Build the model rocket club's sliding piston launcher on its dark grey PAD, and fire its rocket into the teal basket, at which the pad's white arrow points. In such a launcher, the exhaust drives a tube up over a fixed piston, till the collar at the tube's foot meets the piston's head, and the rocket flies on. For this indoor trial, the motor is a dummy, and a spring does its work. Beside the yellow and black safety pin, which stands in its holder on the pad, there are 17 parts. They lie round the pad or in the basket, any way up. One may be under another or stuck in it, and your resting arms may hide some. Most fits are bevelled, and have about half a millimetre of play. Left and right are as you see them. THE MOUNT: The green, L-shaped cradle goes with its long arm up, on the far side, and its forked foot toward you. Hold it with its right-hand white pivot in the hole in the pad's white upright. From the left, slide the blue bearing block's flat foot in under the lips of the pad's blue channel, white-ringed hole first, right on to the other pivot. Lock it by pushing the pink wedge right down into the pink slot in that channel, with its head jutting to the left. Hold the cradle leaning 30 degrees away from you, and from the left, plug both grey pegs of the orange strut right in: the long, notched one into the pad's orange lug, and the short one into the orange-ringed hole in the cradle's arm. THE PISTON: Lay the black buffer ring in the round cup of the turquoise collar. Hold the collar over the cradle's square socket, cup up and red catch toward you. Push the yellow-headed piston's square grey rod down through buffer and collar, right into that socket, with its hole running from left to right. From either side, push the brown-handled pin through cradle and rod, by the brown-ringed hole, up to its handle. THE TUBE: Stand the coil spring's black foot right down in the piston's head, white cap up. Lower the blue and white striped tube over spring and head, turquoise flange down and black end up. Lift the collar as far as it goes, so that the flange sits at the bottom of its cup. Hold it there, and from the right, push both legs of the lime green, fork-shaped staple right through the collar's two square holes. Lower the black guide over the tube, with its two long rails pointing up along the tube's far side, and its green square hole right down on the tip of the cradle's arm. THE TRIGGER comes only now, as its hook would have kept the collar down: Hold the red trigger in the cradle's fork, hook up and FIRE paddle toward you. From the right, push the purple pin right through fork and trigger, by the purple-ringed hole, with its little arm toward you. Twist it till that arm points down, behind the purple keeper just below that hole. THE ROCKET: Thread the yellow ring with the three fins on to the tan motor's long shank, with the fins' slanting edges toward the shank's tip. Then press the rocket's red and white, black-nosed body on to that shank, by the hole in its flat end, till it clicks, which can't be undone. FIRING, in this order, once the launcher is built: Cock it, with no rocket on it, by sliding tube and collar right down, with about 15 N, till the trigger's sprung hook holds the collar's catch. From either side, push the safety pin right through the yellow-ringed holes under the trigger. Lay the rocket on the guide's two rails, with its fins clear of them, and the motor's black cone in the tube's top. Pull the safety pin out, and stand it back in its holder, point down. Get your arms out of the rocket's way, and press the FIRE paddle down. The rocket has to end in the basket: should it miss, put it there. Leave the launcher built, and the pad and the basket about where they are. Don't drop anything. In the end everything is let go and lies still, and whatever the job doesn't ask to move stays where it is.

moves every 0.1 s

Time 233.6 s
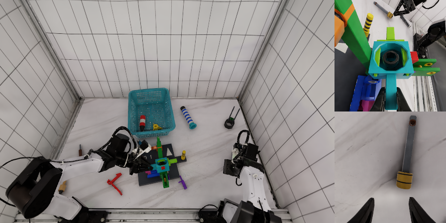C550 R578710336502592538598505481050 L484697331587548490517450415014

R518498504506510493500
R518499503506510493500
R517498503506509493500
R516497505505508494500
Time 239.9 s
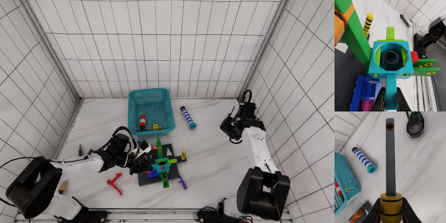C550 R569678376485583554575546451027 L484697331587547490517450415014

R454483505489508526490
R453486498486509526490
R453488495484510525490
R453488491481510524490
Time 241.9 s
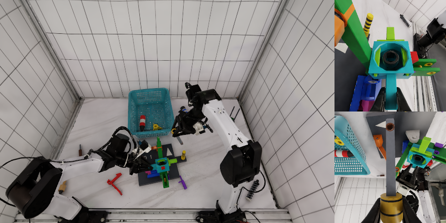C550 R506665357438578488514496401027 L484697331587547490517450415014

R467488472467506508490
R468491479469504512490
R469492485471502515490
R479492489477502513490
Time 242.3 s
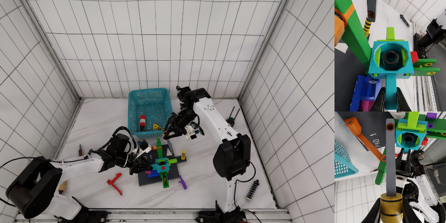C550 R497665354432569474512476404027 L484697331587547490517450415014

R481492494480501514490
R483490494482500515490
R483490496483500516490
R488494493484500513490
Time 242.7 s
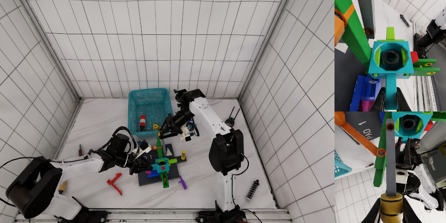C550 R491667355424555465515463408027 L484697331587547490517450415014

R493494490487500509490
R497495487488500507490
R497497486488501507490
R497497486487501507490
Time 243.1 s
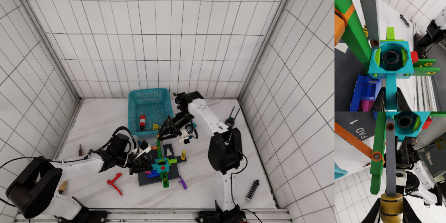C550 R491669353422550461516457411027 L484697331587547490517450415014

R497497487489501507490
R499494489491500505490
R500494489492500503490
R501493490493500502490
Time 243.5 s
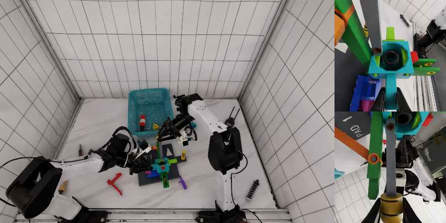C550 R490669352421546460518455412027 L484697331587547490517450415014

R501493490494500502490
R501493490494500502490
R501492491494500502490
R501491492495500502490
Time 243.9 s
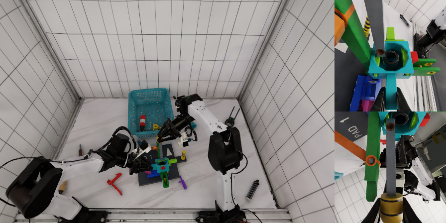C550 R490669351420545459518453414027 L484697331587547490517450415014

R501492493496500502490
R500494496
R500496498
R500497499
